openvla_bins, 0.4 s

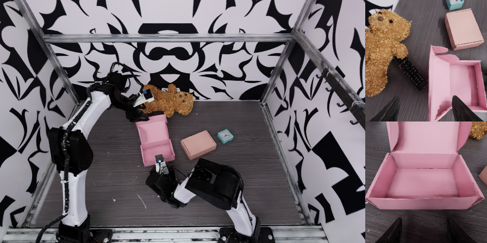R -102 213 921, -23 -39 89, 96 -21 16, 59. L -174 -39 908, 58 31 75, 28 79 -54, 70. Camera 878, 1 -63 -78

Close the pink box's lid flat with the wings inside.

128 127 128 128 128 128 163 127 128 127 128 129 128 189
